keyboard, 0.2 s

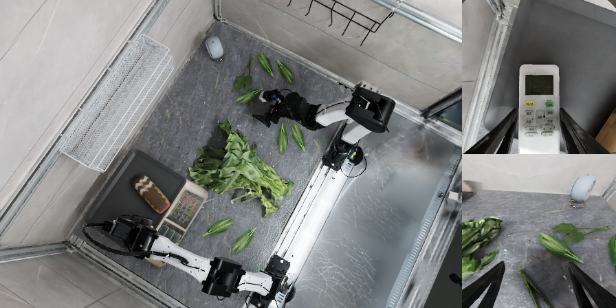R 119 1236 474, -82 46 35, 40 1 92, 96. L -341 1183 -18, -39 92 9, 23 0 97, 63. Camera 1312, 0 98 22, 100 0 0

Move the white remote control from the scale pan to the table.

L> x2
